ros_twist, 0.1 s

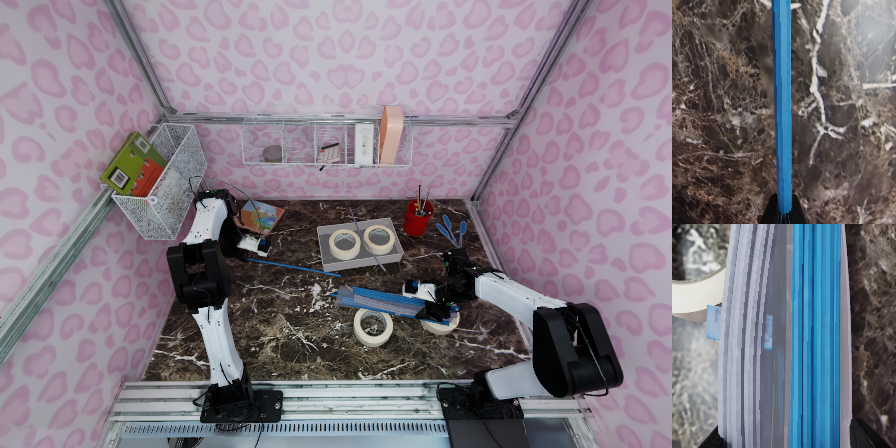R 248 -188 58, 9 50 -86, 98 -17 0, 63. L 393 359 104, -10 -13 -99, -98 20 8, 3. Camera -104 70 871, 64 -1 -77, -1 -100 0

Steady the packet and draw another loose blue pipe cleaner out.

right_twist: {linear: {x: 0.000, y: 0.000, z: 0.000}, angular: {x: 0.00, y: 0.00, z: 0.00}}
right_gripper: {position: 0.057}
left_twist: {linear: {x: 0.002, y: -0.009, z: -0.002}, angular: {x: 0.02, y: -0.02, z: -0.05}}
left_gripper: {position: 0.000}
